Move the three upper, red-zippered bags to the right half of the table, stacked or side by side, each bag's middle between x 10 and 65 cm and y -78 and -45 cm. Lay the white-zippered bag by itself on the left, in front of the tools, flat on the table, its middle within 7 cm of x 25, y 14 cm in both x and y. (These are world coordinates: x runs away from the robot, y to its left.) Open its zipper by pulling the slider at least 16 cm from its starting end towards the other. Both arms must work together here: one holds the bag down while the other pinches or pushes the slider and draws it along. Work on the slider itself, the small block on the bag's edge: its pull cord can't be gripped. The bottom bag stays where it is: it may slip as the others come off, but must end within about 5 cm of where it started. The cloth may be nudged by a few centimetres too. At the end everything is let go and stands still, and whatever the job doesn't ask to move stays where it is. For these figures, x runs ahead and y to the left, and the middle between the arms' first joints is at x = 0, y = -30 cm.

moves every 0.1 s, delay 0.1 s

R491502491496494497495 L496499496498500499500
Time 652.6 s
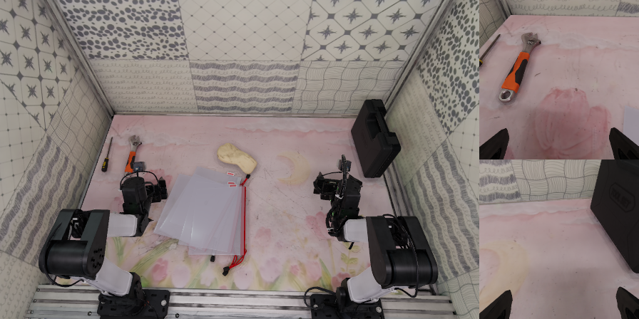C556 R578714377514538591599500485094 L417722380486549586599506512094

R482503482492488493495 L491499491496500499500
R475504474489483490492 L487497488494500498500
R470503471488480489494 L486495487494500498500
R469509469485479488492 L488497486492501498494
R470515467483478487494 L489499486491501498494
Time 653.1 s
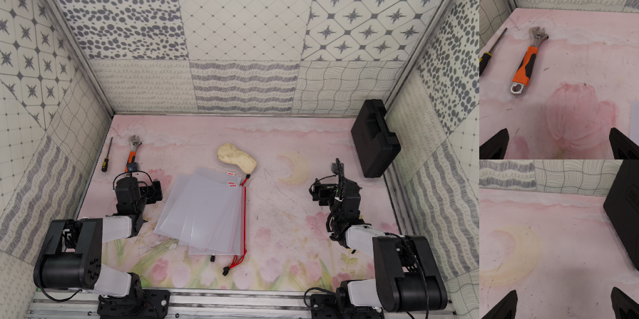C556 R570712370503545589599490502082 L412721376486555583599505514092

R470518465482478486492 L488498486491502498495
R470517465482478486494 L488496488492502499500
R470515465483478487492 L488494489493502499500
R472510467484479487495 L489494489493502499500
R472506469485479487492 L489493489493502498500
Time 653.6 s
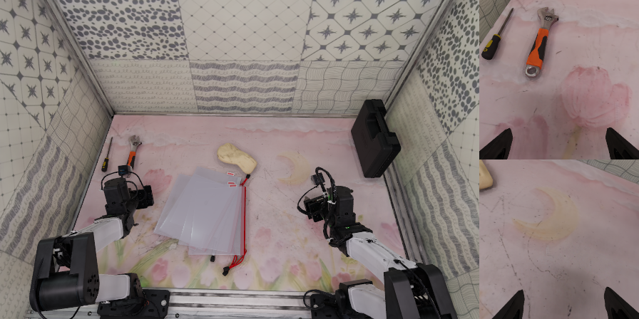C556 R559718358489563577593479531069 L407722370486564576599504515088

R472504469485479487494 L489492489493502498500
R473505468485479488492 L489492489493502498494
R475506467485480487495 L489493489493503498494
R476505467485480487492 L489493488493503498495
R476504467486480487494 L489493488493503498500
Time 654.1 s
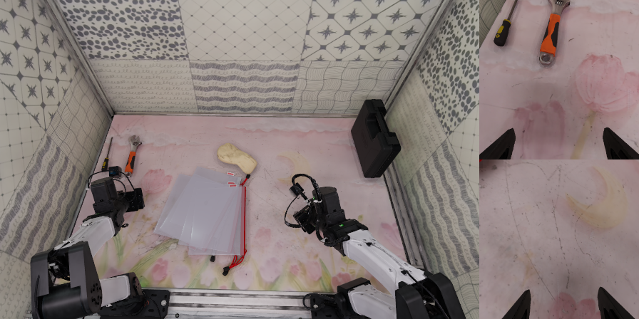C556 R546719347479578559577475559057 L401721365487571569599503515082

R478504468486481487492 L490491488494503498500
R479507467485481486494 L489491489494503498500
R480507467485481486492 L489491488494503498500
R480505467485481486494 L489491488493503498500
R481504467486481486492 L490491488493503498494
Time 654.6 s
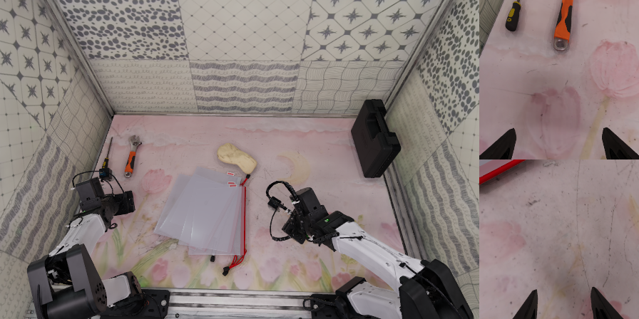C556 R535721336477589539554478581044 L395720360489578562599501516081

R481504467486482486494 L490491488494503498494
R482504467486482486492 L490492487494503498495
R482504467486482486495 L490493486493503498500
R484503469487482487492 L491492488493503498500
R487503472488484488494 L493493490494503498500
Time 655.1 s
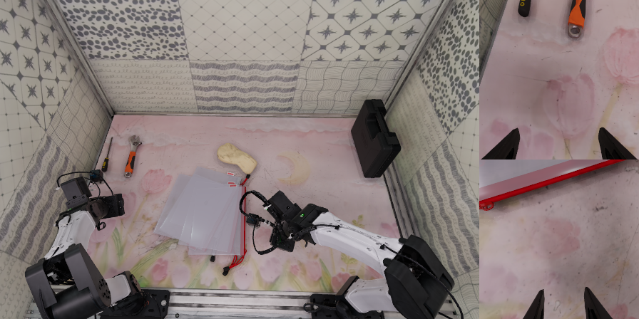C556 R524723326484597519529486595032 L390718356490583555599501516074

R491502475489487489500 L494496491495503498500
R496500481491491492500 L497498493496503498500
R497499483492493494495 L498498495496503498500
R498499484493493494495 L498496497497502498500
R496500484493493495500 L496495497498502498500
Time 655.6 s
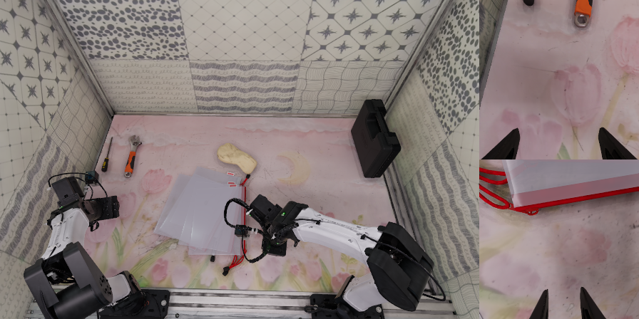C556 R519723321490599510516492598025 L388718353492586551599501514074

R495500485493493495500 L496495497
R497499486493494495500 L496496497499501498500
R496498486493494495500 L497496498498502498500
R497498486493494495500 L497495499
R499499488494495496500 L497495500
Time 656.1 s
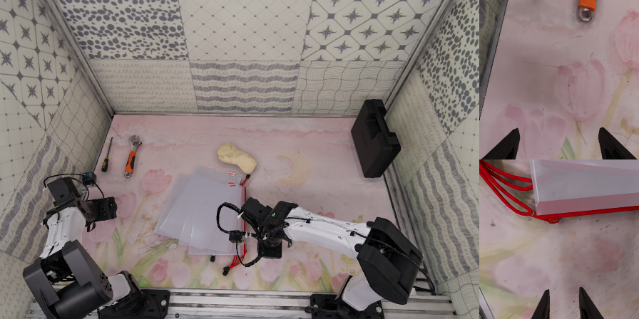C556 R516724318493600504509496599025 L387717351493587548599500514074

R501499490495496497500 L499495500
R503498491496497497500 L499496501
R503498492496498497500 L499496501
R502498493496498498500 L499495502
R502498494496498498500 L499495502
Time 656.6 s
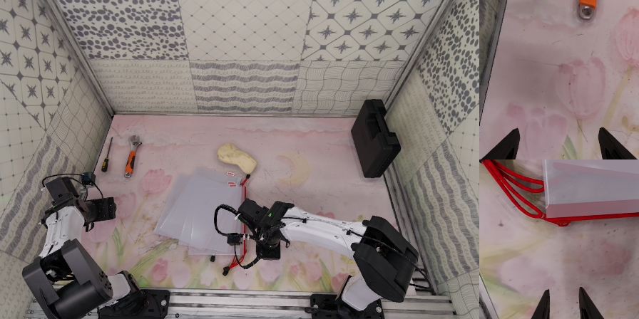C556 R516724317495600502507498600025 L386717351493588548599500514074

R502498494497499498500 L499496502
R502499495
R502500497
hold
hold
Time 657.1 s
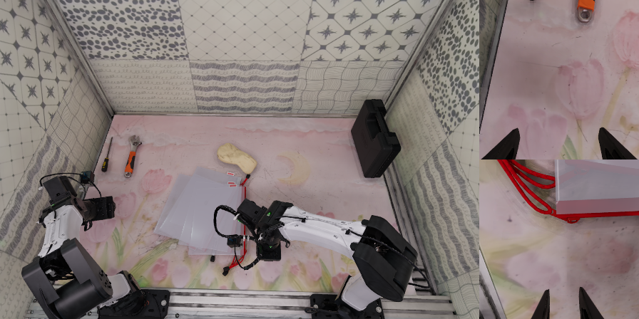C556 R517723315496600499506501600025 L386716351495588548599499513074

hold
hold
R492508503500499501500
R484516505500498501500
R478523508501497501500
R473524509502496502500
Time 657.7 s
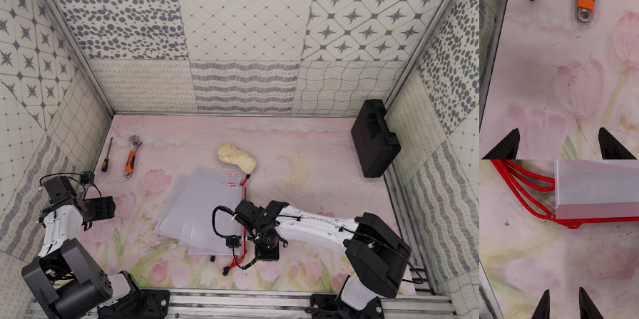C556 R514728316498600497505503600025 L386716351495587548599499513074

R475518507502497503500
R477513506503498504500
R479506504502499503500
R479502503502499503500
R482500503
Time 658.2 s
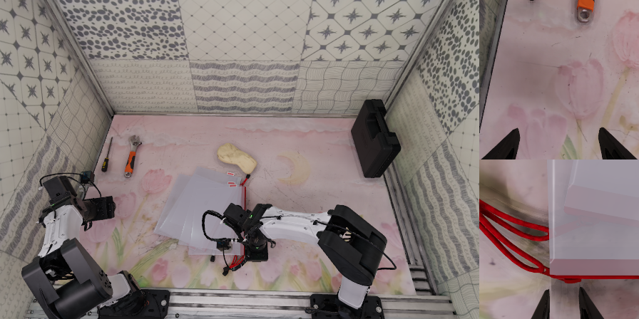C556 R507733318497600498501502600025 L386716351495587548599499513074

R487500501
R492501501501501501489
R493502500501501500489
R494502501501501500488
R494501500501501500493
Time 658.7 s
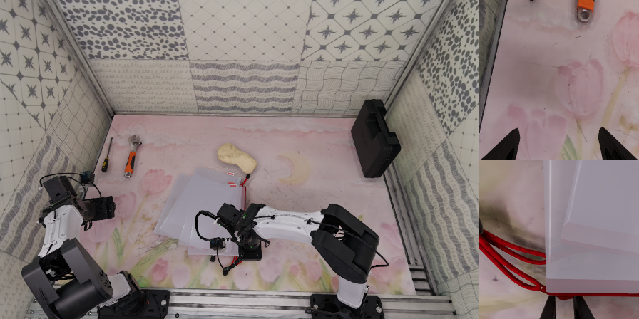C556 R503733318496600499501501600012 L386716351495587548599499513074

R496500501
R496500501
R497497501
R498493500500501500504
R499484500
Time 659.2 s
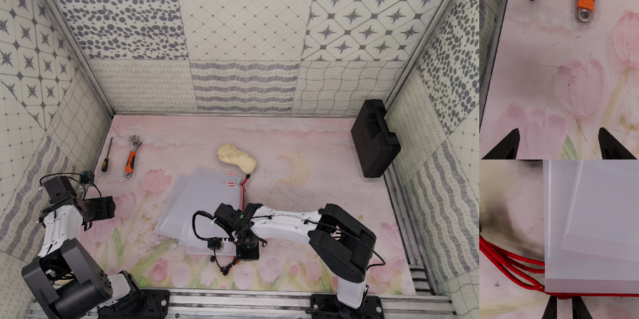C556 R501732318496600499501501600012 L386716351495587548599499513074

R500476500
R501479500
R501484499
R502490498
R501491499
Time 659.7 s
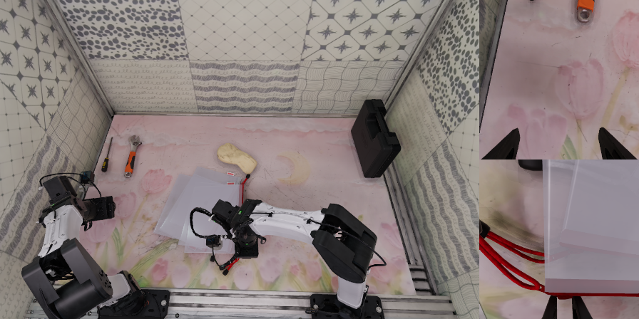C556 R502729318498600498501502600012 L386716351495587548599499513074

R499491500502501502500
R499491500502501502500
R498492501502501502500
R499496501
hold
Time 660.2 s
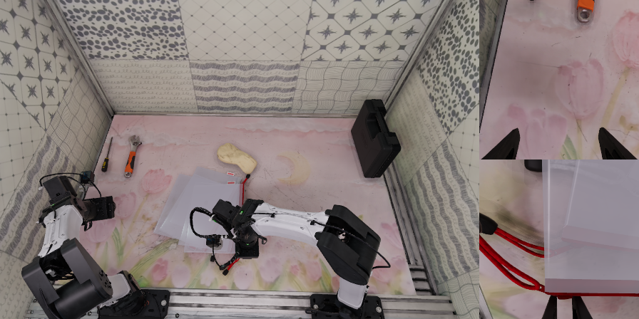C556 R501726318496600499502501600012 L386716351495587548599499513074

hold
hold
R515501502
R530501503
R544502503
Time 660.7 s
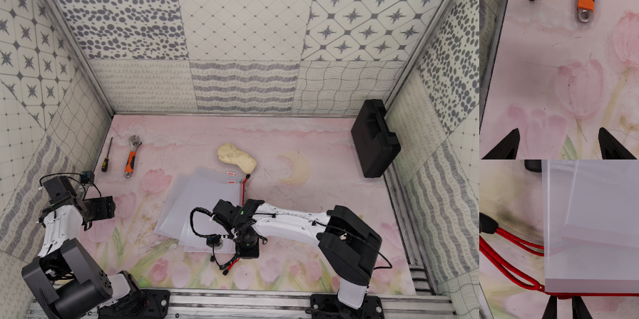C556 R504726317496600499502501600012 L386716351495587548599499513074

R535502504
R532504504
R534506503500498500500
R544508502
R534505503
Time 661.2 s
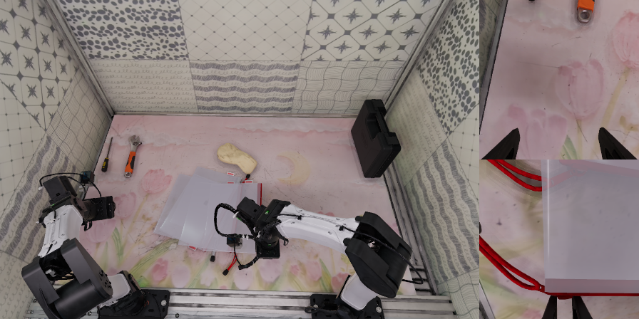C556 R520726317496600499505501600012 L386716352495587548599499513074

R531504503
R534506502
R544507500499498500500
R534506499
R532505499499497500500
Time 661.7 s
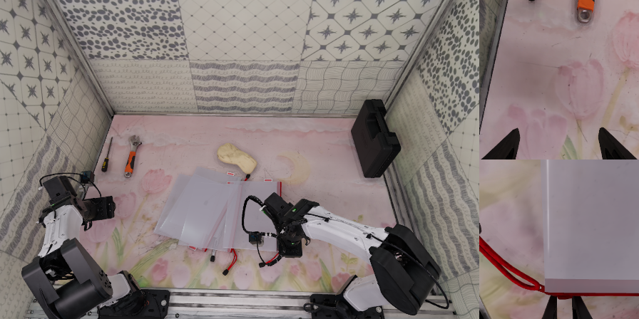C556 R535726319495600501507499600012 L386716352495587548599499513074

R535506498498496500500
R545508498497497499500
R533506496497496499500
R532506494496495499500
R535507493496494500500
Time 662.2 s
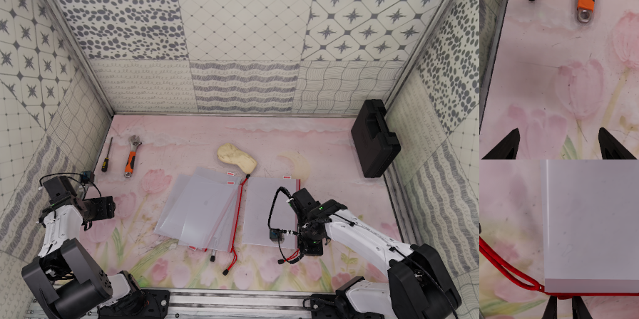C556 R547726320495600503507497600012 L386716352495587548599499513074

R545508493496496500500
R533507492496495500500
R530508492495493500500
R532510492495493501500
R542511492495495501500
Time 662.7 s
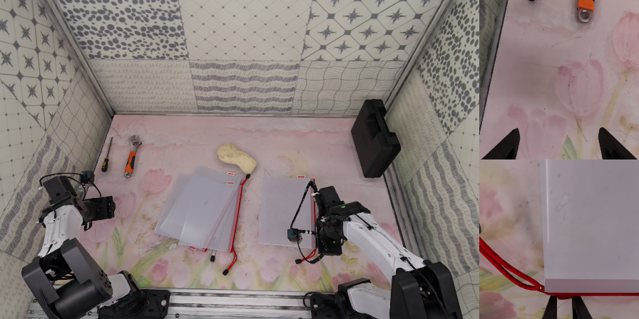C556 R563727320496600503510497599012 L386716352495587548599499513074

R528509491496494501500
R514517491496492502500
R505526491496492502500
R503525492496495502500
R501517495497496502514
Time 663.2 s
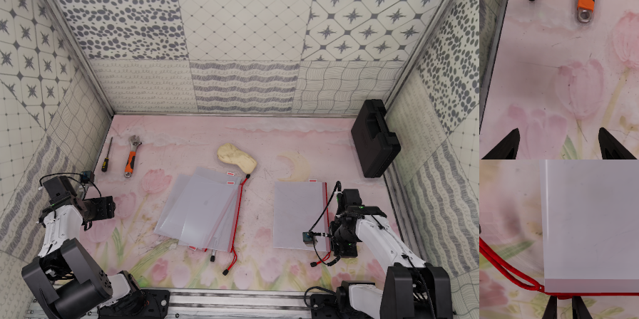C556 R572732318497600500507501600011 L386716352495587548599499513074

R499508499499497502513
R500505497499498502508
R502504494497499502500
R502485493497499502500
R502467493497499502500
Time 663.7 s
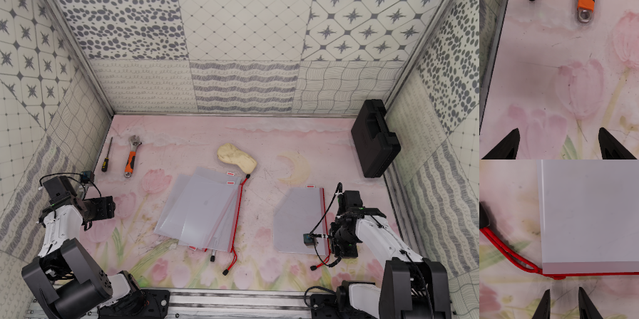C556 R573732319497600501506499600024 L386716351495587548599499513074

R500469494497499502500
R500483491495499502500
R499501484491499502500
R499506484491499502500
R499505489493499502500
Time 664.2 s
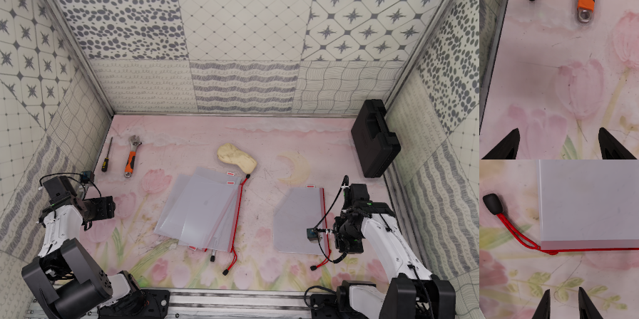C556 R573723320497600504506496600024 L386716351495587548599499513074

R499505491495499502500
R498504493496499502500
R498503495498499502500
R499503496
R499502497
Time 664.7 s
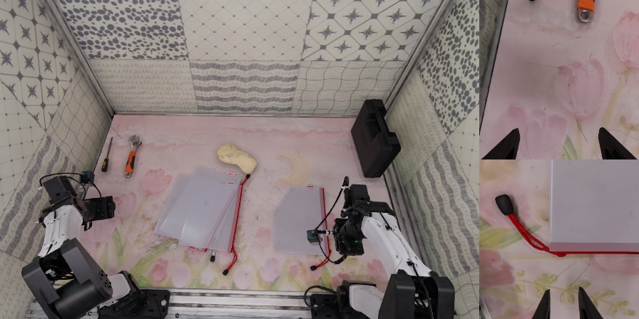C556 R573724318495600500505500600024 L386716351495587548599499513074

R500502498
hold
hold
hold
hold
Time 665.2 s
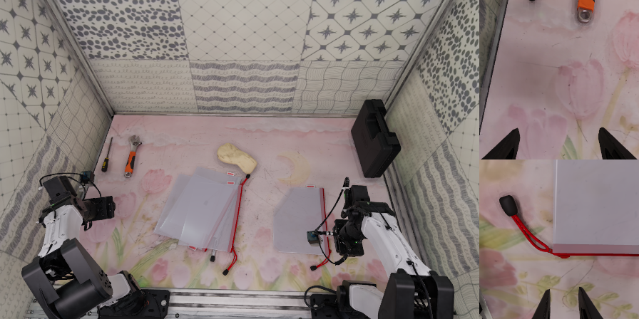C556 R573725318494600499505501600024 L386716351495587548599499513074

hold
R499500501
R495499504500501500500
R488497509
R480496515500502499500
R472492522502504499500
R465490527503506499500
R458490528504508499500
R450491526504509499500
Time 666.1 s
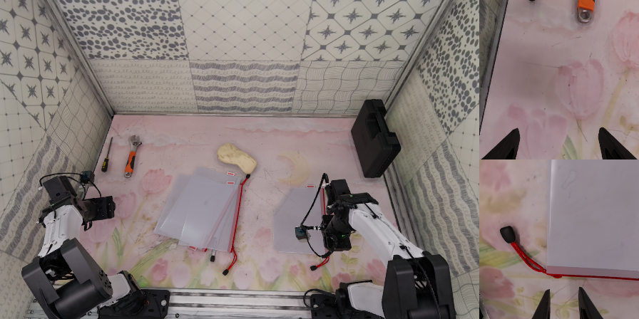C556 R561724323495600495502505600024 L386716351495587548599499513074

R443493522504510499500
R438494517504511499500
R434495512505512499500
R432496506505513500500
R431497499505513501500
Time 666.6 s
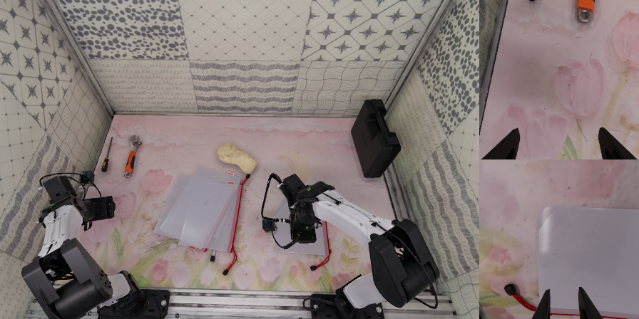C556 R536724326497600495505505600024 L386716351495587548599499513074

R434498494505513501500
R438499490505512501500
R444499488505512502500
R452499488505511502500
R462499491505510502500
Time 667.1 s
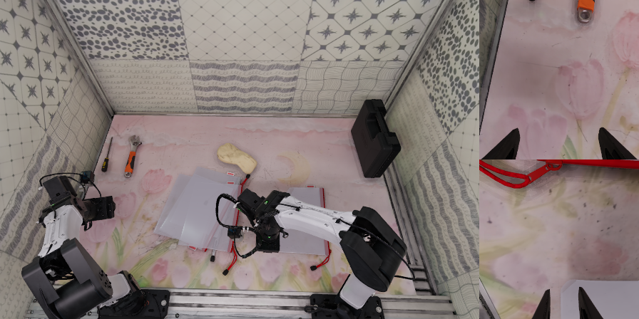C556 R514725319498600496511505599024 L386716351495587548599499513074

R472498497505508502500
R482497503505506503500
R487496507504505503500
R489495508504503503500
R490495508504502503500
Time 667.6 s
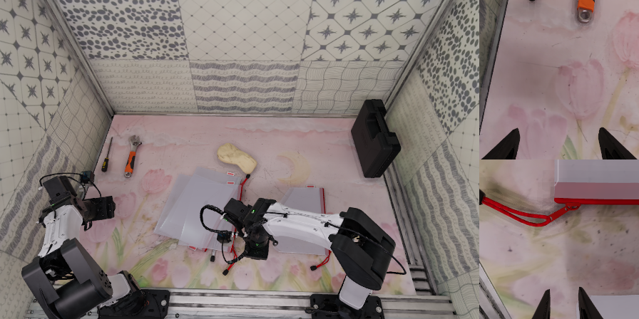C556 R509726316498600496517504598024 L386716351495587548599499513074

R490495508504501503500
R490495508504501503500
R491496507504501502500
R494498505503501501500
R497500502
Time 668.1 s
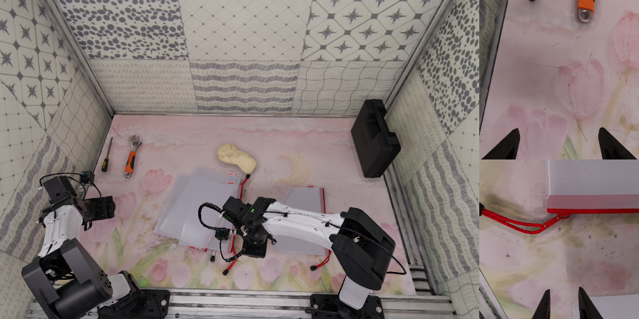C556 R507724318496600500518501598024 L386716351495587548599499513074

hold
hold
hold
hold
R492508500
R485516500500499500500
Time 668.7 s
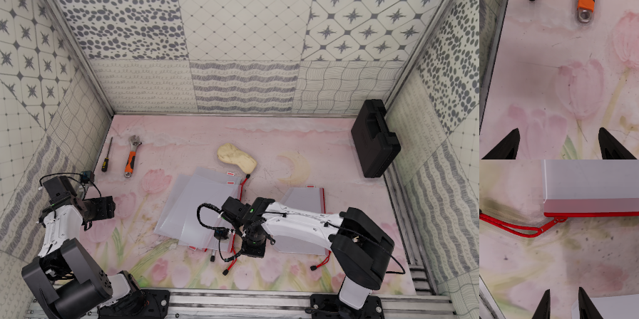C556 R506725319496600500518500598024 L386716352495587548599499513074

R478522501
R476523502500498501500
R479517503
R482512504
R483506503
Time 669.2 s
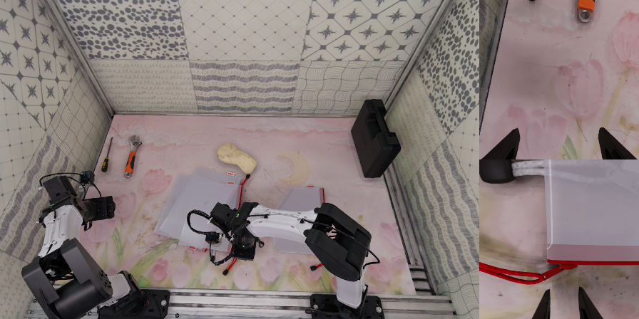C556 R499734319497600500516501599024 L386716352495587548599499513074

R482502503
R485500502
R490500501
R495501500499501499490
R498502499499501499490
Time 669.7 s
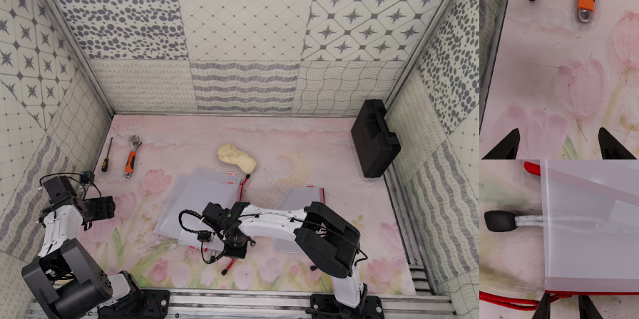C556 R493734321495600501516500599019 L386716352495587548599499513074

R499502498499500499488
R500501498499500498493
R499501498
R499500499
R501497498
